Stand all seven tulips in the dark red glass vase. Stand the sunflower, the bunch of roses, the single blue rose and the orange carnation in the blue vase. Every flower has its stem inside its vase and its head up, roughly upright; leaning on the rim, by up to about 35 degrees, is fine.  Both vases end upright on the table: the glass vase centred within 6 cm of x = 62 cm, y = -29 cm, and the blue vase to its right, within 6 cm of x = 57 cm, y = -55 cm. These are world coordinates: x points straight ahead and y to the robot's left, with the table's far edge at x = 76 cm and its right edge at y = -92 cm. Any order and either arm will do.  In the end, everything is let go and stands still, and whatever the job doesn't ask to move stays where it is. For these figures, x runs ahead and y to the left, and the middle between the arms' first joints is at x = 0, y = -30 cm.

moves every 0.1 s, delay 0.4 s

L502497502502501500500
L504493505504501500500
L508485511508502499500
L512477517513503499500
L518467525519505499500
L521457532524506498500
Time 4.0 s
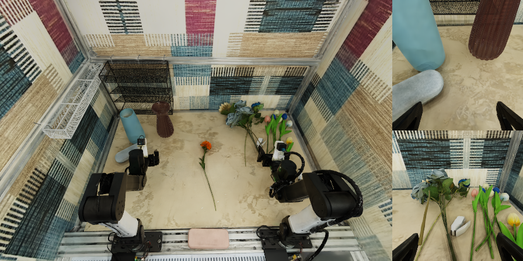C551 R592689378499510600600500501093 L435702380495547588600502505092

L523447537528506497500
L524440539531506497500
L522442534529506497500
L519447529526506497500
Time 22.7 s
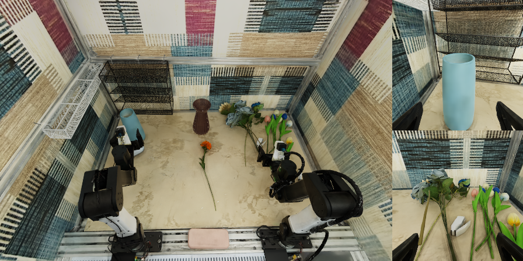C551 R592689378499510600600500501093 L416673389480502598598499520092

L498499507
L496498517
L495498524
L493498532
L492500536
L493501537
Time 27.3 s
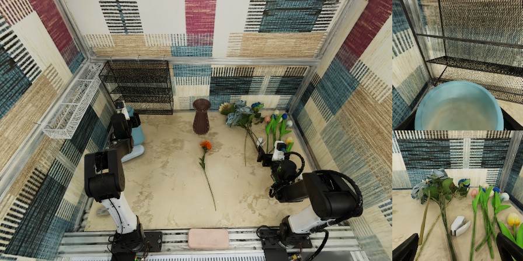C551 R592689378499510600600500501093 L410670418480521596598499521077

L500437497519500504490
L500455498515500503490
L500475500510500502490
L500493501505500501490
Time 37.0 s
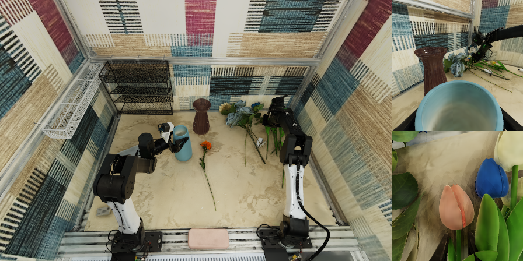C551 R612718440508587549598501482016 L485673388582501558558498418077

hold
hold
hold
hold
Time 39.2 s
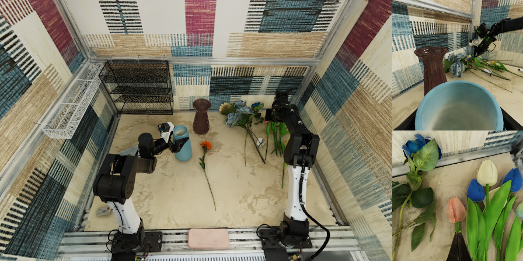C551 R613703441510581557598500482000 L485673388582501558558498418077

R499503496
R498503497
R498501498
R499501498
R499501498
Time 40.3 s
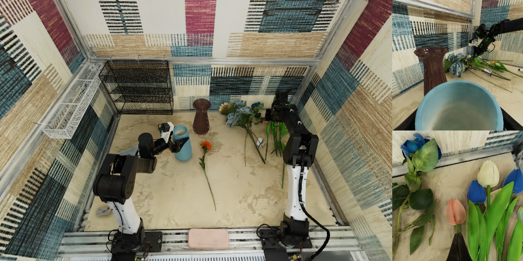C551 R613704441510582556598500482000 L485673388582501558558498418077

R500499500500500500514
R500500500500501500506
R499501500498501501507
R499502500497502502500
R500505501496502502512
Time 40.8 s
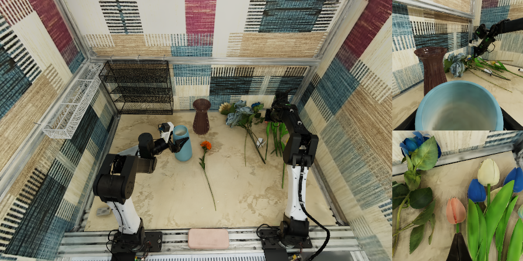C551 R613705440510582556598500482001 L485673388582501558558498418077

R500512500495503502510
R499524496493503503510
R499531493491502503505
R499534493491502503500
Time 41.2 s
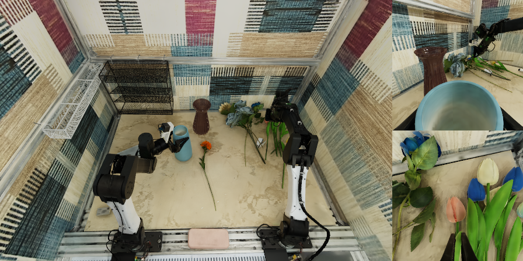C551 R613703440510583555598500482010 L485673388582501558558498418077

R499532495493502502500
R498528496494501502500
R499524497496501501500
R499520498497501501500
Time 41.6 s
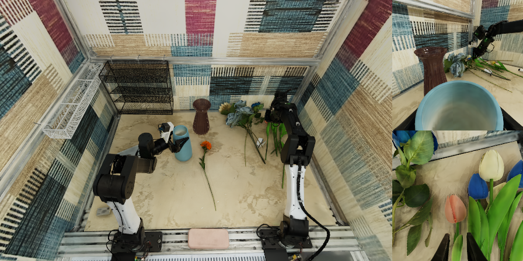C551 R613708440509586550598500481021 L485673388582501558558498418077

R499517499497501501500
R500515499
R500515499
R500511499
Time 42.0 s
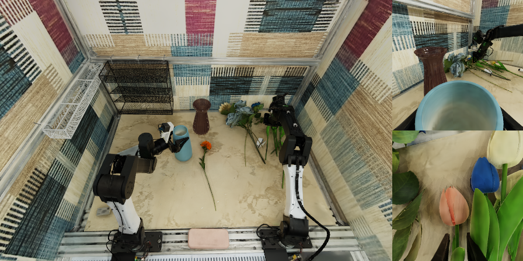C551 R613715438509589545598500480021 L485673388582501558558498418077

R499509500
R499509500
R500509500
R500509500
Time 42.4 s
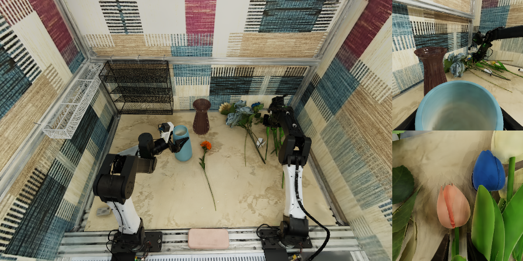C551 R613717438509589544598500480021 L485673388582501558558498418077

R500509500
R500507500
R500504501
R500504501
R499504500
R499504499499500500479
R500504498499500500479
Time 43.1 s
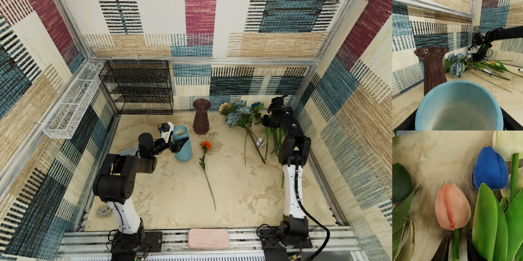C551 R613718438509590543598500480021 L485673388582501558558498418077

R500504498499500500492
R500504498
R500504498
R500504498
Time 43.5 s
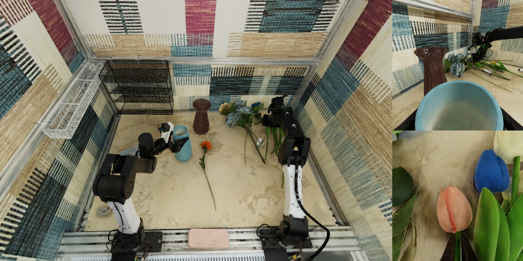C551 R612718439508589544598501480006 L485673388582501558558498418077

R500504498
R500504498
R500504498
R500504498
R500504498
R500504498
R500504498
R500504498
R500504498
R500504498
R500504498
R500504498
R500504497
R500499498
R500493499500500500498
R501480501503500500498
R501467502505500499498
R501455504508500499498
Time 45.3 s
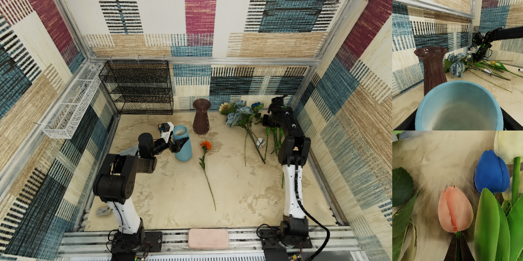C551 R612718439508589544598501480003 L485673388582501558558498418077

R500442506510500499498
R501437508511500498498
R501433511513500498498
R502437512513500498498
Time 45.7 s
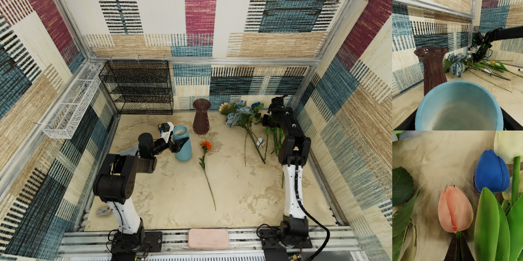C551 R612718438508589544598501480003 L485673388582501558558498418077

R502442512512500498498
R502447511511500499498
R502450510510500499498
R501453509510500499498
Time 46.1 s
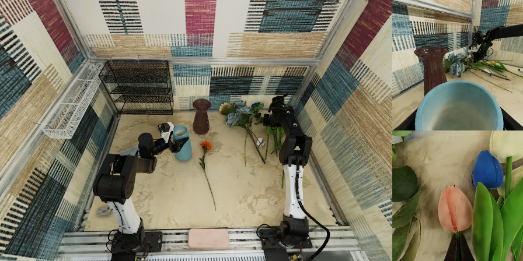C551 R612715438508589545598501480003 L485673388582501558558498418077

R501456509510500499498
R501460508509500499498
R501469506507500499498
R500483505504500499498
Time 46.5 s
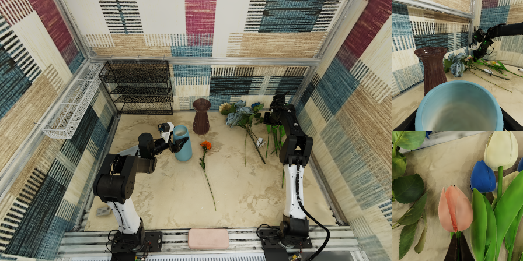C551 R612712438508588546598501480003 L485673388582501558558498418077

R500496503
R501504501
R501510499
R501511498
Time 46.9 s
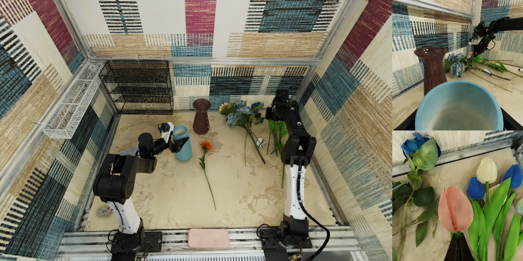C551 R612701440509584553598502480003 L485673388582501558558498418077

R500511498
R500510498
R500510498
R500510498
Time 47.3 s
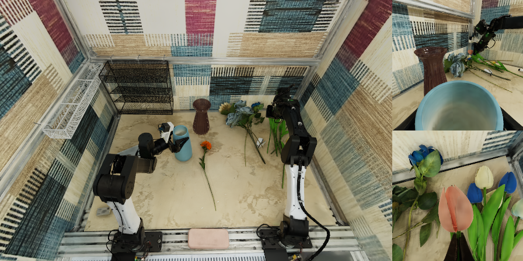C551 R613698441509583555598502480003 L485673388582501558558498418077

R500510499
R500510499
R500508499
R500502500
R500496501
R500494502
R500494502
R500495502
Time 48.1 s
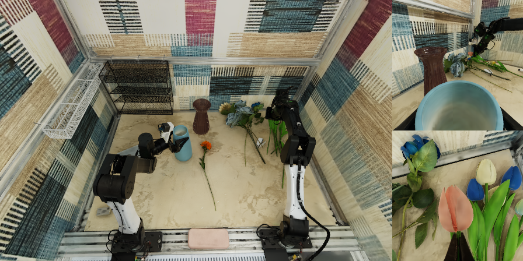C551 R613702440510585552598502480003 L485673388582501558558498418077

R500496501
hold
hold
hold
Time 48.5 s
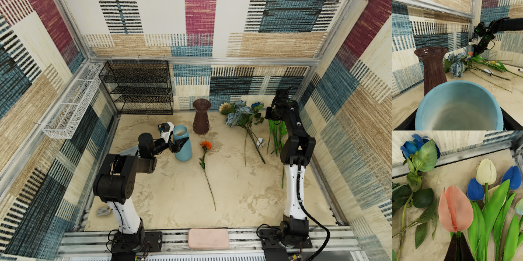C551 R613701440510584553598502480003 L485673388582501558558498418077

R500495499502500500498
R499492497504500499498
R499478495509500498498
R499455499517500496498
R498430503527500494498
R496418504533500492498
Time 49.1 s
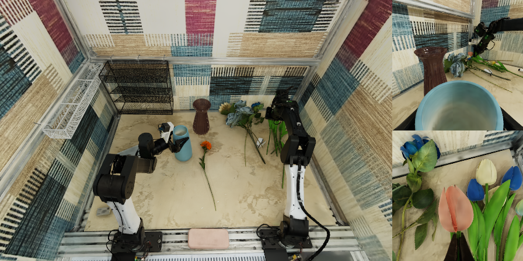C551 R613704440509585551598501480003 L485673388582501558558498418077

R494412498538500490498
R492409493542500489498
R492408485545500488498
R491403480548500487498
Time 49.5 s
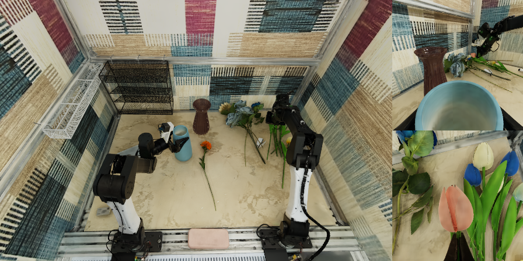C551 R612701433512583555598500479003 L485673388582501558558498418077

R490398476548499488498
R487393473548499488498
R484389472544497490498
R482390469541496491498
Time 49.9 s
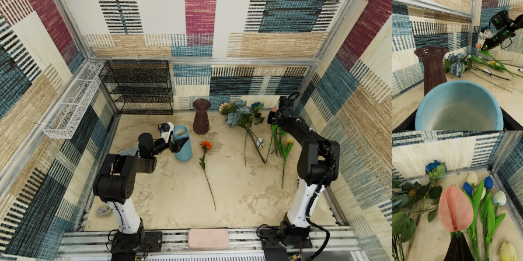C551 R609683423518561577598498479003 L485673388582501558558498418077

R480391469535495493498
R478396469529494494498
R475400472523492495498
R474404473518491496498
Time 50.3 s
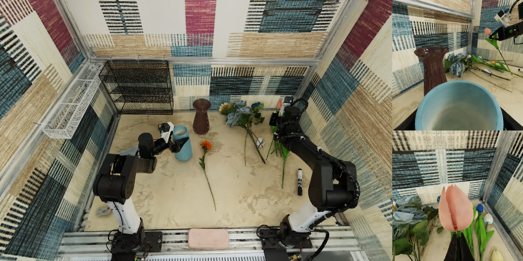C551 R604660413519527594598496481003 L485673388582501558558498418077

R469407478516488497498
R464413480514486497498
R454428488511482498498
R447439495508479498498
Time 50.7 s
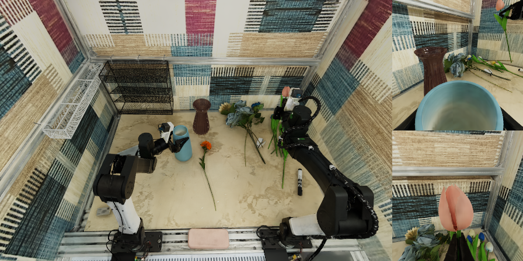C551 R597631404514499599599496486003 L485673388582501558558498418077

R437451504507476498498
R431462513506473498498
R422476522505470499498
R418481526504467499498
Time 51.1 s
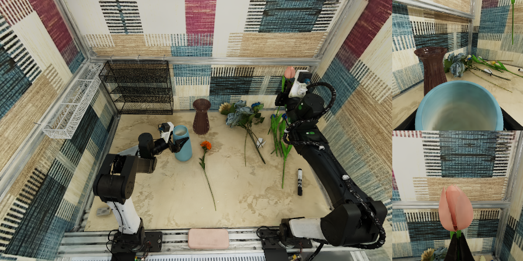C551 R586604399501482598600497498003 L485673388582501558558498418077

R418482525505467501498
R421479521507467502498
R429482515507469503498
R435483512508471504498
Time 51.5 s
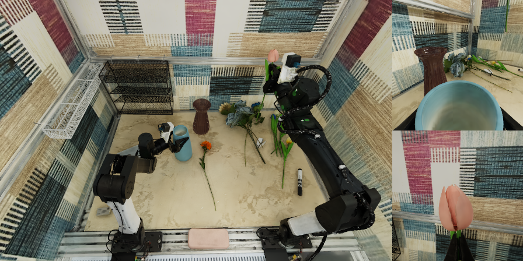C551 R565591404476475594597495524003 L485673388582501558558498418077

R444488508508474504498
R450491505508476505498
R460495502508480505498
R467497501508483506498
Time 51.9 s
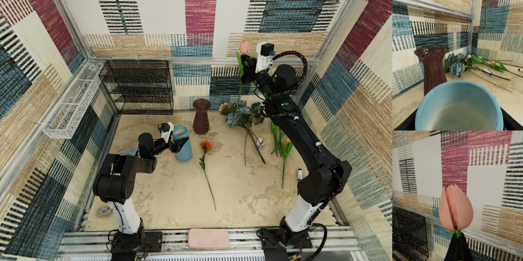C551 R542589414449472581586495552003 L485673388582501558558498418077

R474496499507486505498
R479494498507488505498
R484492496506490504498
R488491494506492504498
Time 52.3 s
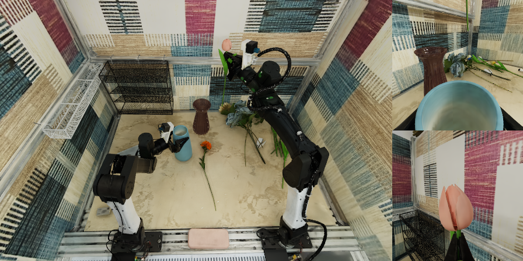C551 R527590419434467568573494568003 L485673388582501558558498418077

R492491494505494503498
R494492495504496502498
R496493496503497502498
R497494496502498502498
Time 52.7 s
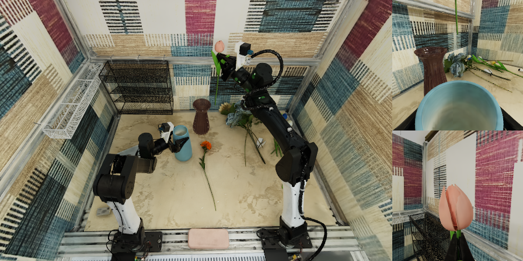C551 R521592421429462560566494575003 L485673388582501558558498418077

R497495497502498502498
R496496497502498501498
R497497498
R498499499
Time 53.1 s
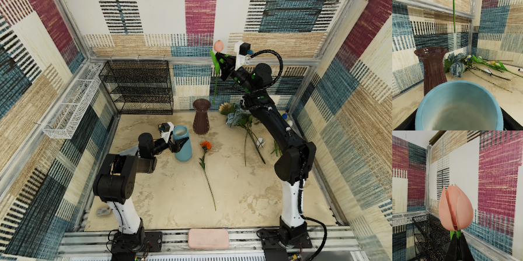C551 R521590420428460557564493576003 L485673388582501558558498418077

hold
hold
hold
R498501502
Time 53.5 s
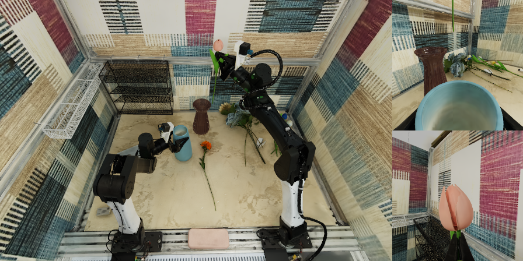C551 R520589419428459555563493577003 L485673388582501558558498418077

R496501504
R491503507501500500498
R487506510
R483512514501501500498
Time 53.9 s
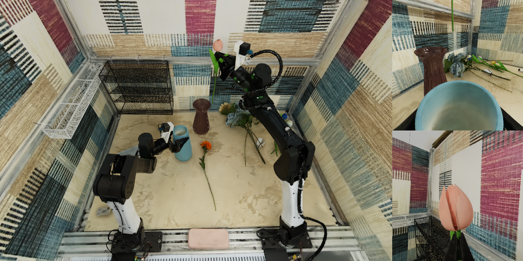C551 R520589419428458555563492577003 L485673388582501558558498418077

R481517518
R482523519
R484526519500503499498
R488532517500503498498
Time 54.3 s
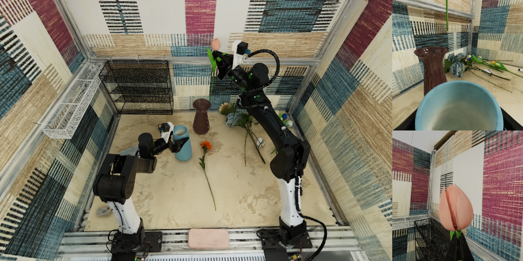C551 R517589421427456553562491578003 L485673388582501558558498418077

R491533515501504498498
R493537512500504497498
R493543512499504496498
R490550514497503494498
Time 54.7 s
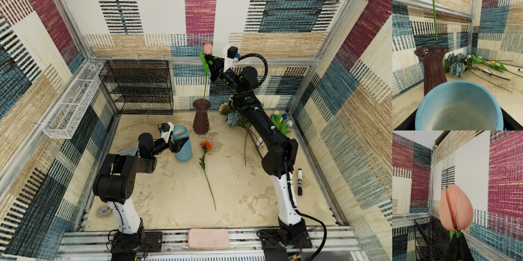C551 R510596425426456552560492579003 L485673388582501558558498418077

R489551514496503493498
R489552514495503492498
R488556515494502490498
R490556514494502490498
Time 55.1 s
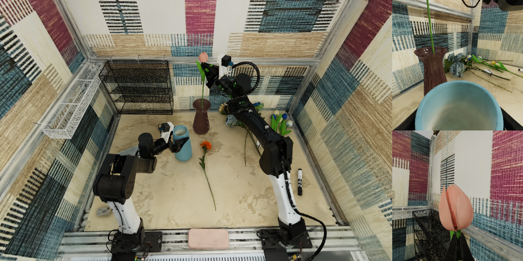C551 R506608429425459553561492579003 L485673388582501558558498418077

R492557512494502490498
R496557508494502492498
R498555504496501493498
R501550500498501495498
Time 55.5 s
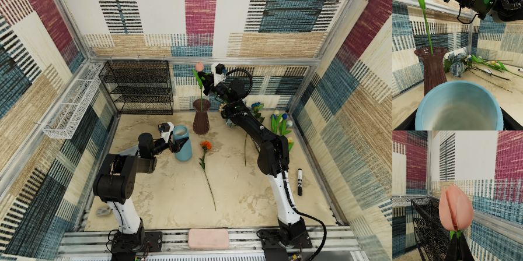C551 R503620432424466555560491579003 L485673388582501558558498418077

R503541497501501497498
R504532497503501499498
R505523496504501499498
R505515497505501500498
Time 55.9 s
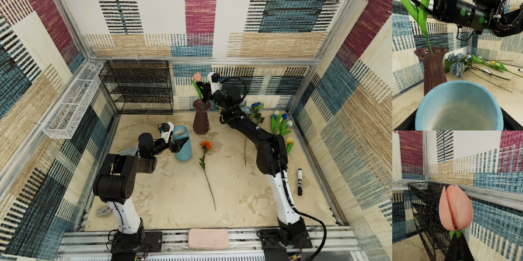C551 R502636434422475557561493579003 L485673388582501558558498418077

R505514498503501499498
R505510499503501499498
R504510500
R504510501
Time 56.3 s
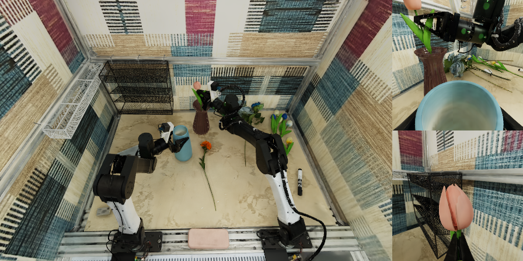C551 R502646433422476558560494579003 L485673388582501558558498418077

R503511501
R503512502
R503513502499501497498
R502511502
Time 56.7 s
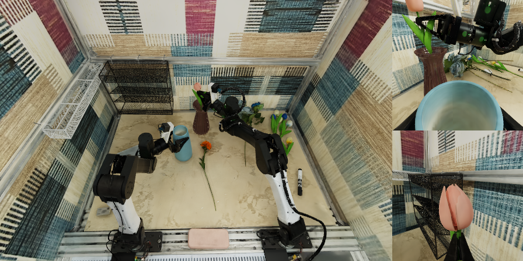C551 R502647432422474557561492579003 L485673388582501558558498418077

R501507501
R501504501
R501503501
R501502501
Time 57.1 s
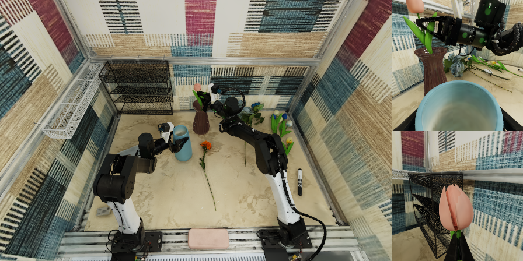C551 R502648432422474557561491579003 L485673388582501558558498418077

hold
hold
hold
hold
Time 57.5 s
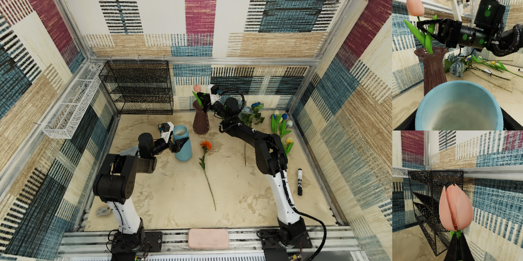C551 R502649432422475557561490579003 L485673388582501558558498418077

hold
hold
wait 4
R500499500500500500532
R500499500500500500532
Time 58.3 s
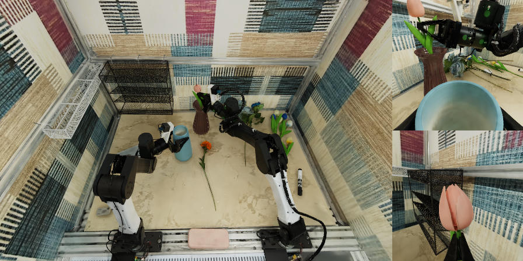C551 R503649432422476557561491579003 L485673388582501558558498418077

R500499500500500500522
hold
hold
hold
R503498497
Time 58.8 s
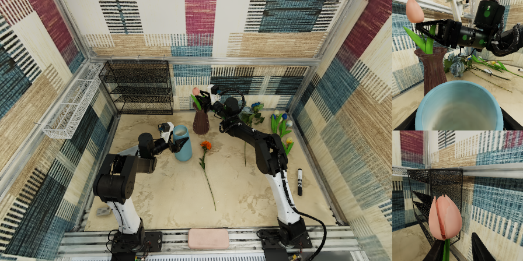C551 R503650433422476558561491579033 L485673388582501558558498418077

R506497494
R514493487
R522481481503500502500
R532473474503501502500
R539467470503501502500
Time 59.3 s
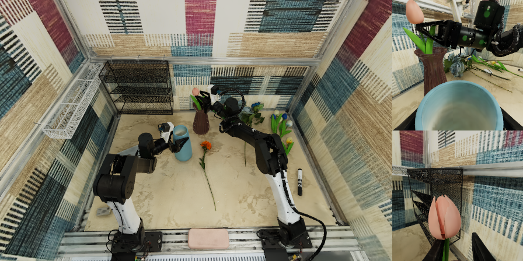C551 R503651433422477558561492579033 L485673388582501558558498418077

R548458467501504503500
R555451467500505503500
R560454471495508502500
R563465477489511501500
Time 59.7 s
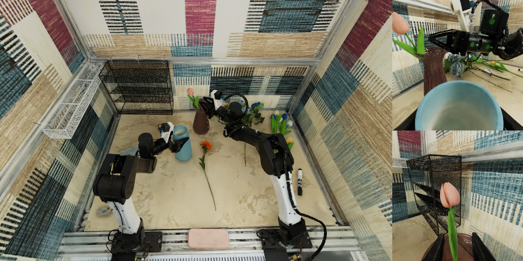C551 R509658428422484560561495579033 L485673388582501558558498418077

R566482484480514499506
R567497488473517497506
R570506492468519496506
R572513493465521496500
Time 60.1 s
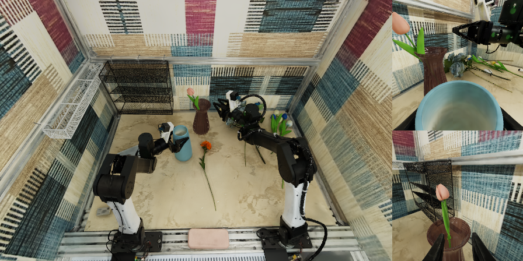C551 R528651420426488567567499574033 L485673388582501558558498418077

R572517491463521496500
R572513490464521496500
R571511484465522495500
R569512477465522495500
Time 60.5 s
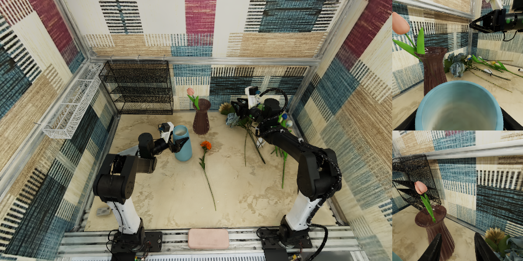C551 R550649417439508579579512560040 L485673388582501558558498418077

R566519469465522494505
R564527463465522494505
R563539457464523494500
R562547453463524494500
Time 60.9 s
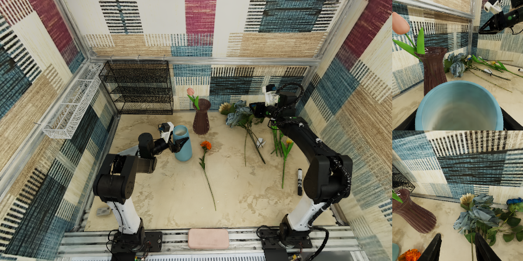C551 R574655418459540582591524534041 L485673388582501558558498418077

R560552450463525493500
R559550449465525493500
R554547453468522493500
R551545459470520494500
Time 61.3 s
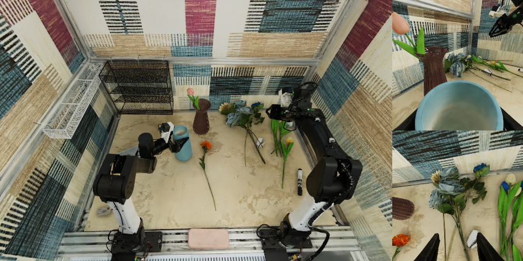C551 R595662409480567572597525504045 L485673388582501558558498418077

R542541469474517495500
R534538476477514496500
R524529484483510497500
R517522490487507499500
